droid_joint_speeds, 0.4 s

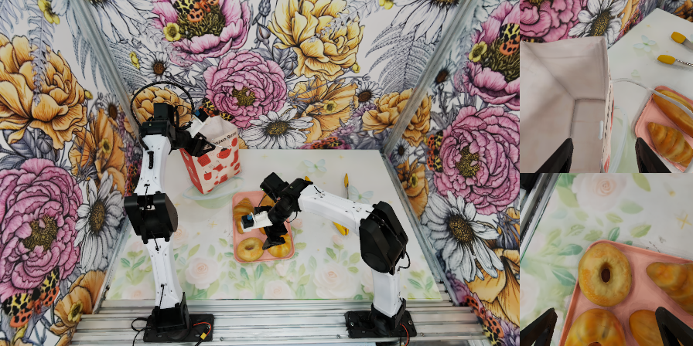R joints 44 115 92 -53 -30 -61, 253 57 107, -19 51 -84, 94 33 -1, 93. L joints 7 130 139 -64 42 42, 541 246 261, 49 -62 -61, -78 -63 2, 57. Camera -137 72 888, 65 -2 -76, -2 -100 1

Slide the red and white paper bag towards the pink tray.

[0.00, 0.00, 0.00, 0.00, 0.00, 0.00, 0.00, 0.00, 0.00, -0.02, 0.01, 0.00, 0.00, 0.55]
